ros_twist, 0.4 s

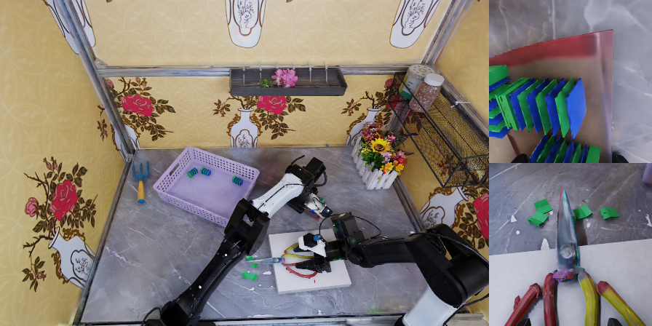R 225 -43 49, -2 87 -49, 100 2 -1, 50. L 453 -82 26, 25 -20 -95, -72 61 -33, 57. Camera -147 113 910, 67 3 -74, 4 -100 0

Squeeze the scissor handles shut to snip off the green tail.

right_twist: {linear: {x: -0.001, y: -0.045, z: 0.100}, angular: {x: 0.00, y: 0.00, z: 0.00}}
right_gripper: {position: 0.050}
left_twist: {linear: {x: -0.024, y: 0.046, z: 0.131}, angular: {x: -0.06, y: -0.06, z: 0.00}}
left_gripper: {position: 0.057}
